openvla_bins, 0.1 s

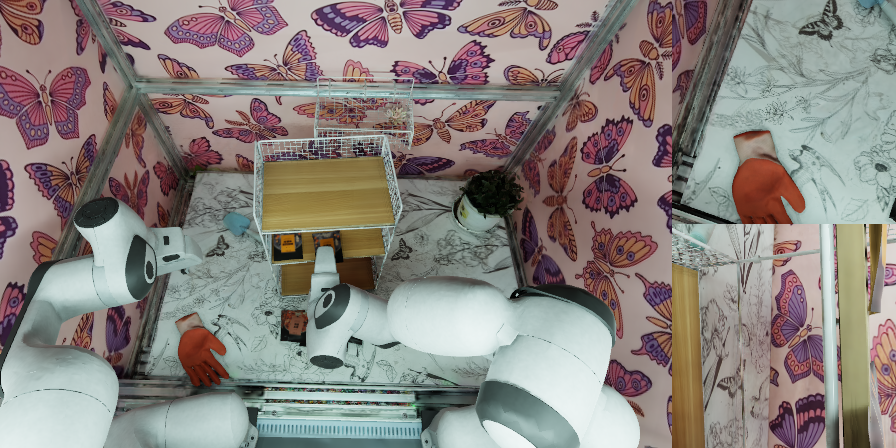R -26 104 982, -2 -62 78, -1 -78 -62, 76. L -393 117 864, -1 49 87, 95 -27 16, 78. Camera 1133, 1 -49 -87

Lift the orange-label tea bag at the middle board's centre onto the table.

128 128 128 127 128 129 254 128 128 128 128 128 128 255
